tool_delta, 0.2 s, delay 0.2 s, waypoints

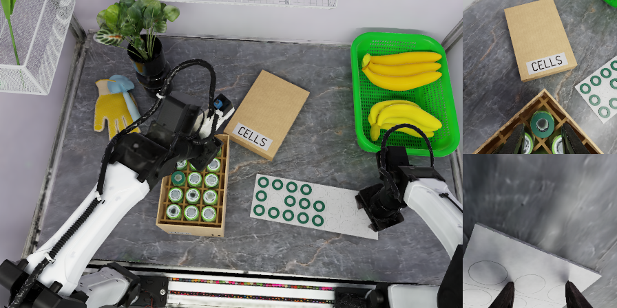R 357 883 150, -2 99 -11, 36 -9 -93, 50. L -41 695 287, 42 80 43, 69 3 -72, 37. Camera 901, 0 94 34, 100 0 0

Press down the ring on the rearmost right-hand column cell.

R502500502500501501499 L491501508500499500480
